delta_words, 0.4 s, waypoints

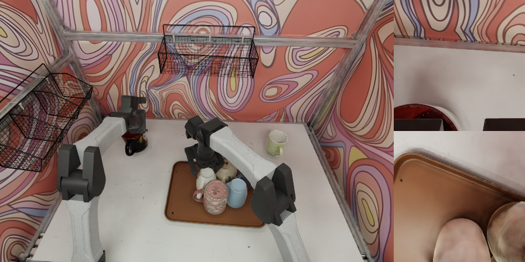R 32 692 434, -7 98 20, 95 1 31, 74. L -253 691 660, 3 71 71, 100 -4 0, 6. Camera 790, 0 72 69, 100 1 0

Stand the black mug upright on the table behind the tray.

R up 2 away 1 tipleft 1 L down 2 near 2 tipnear 1 close 6
